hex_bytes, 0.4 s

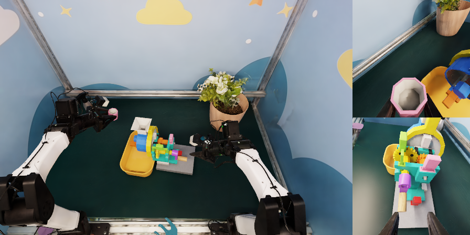R 78 709 402, -81 53 25, 17 -19 97, 41. L -290 644 541, 64 41 65, 67 13 -73, 38. Camera 898, 0 77 63, 100 0 0

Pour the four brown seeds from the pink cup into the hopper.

70473F8ED7D071E79892756773390488D88F6ECFFF
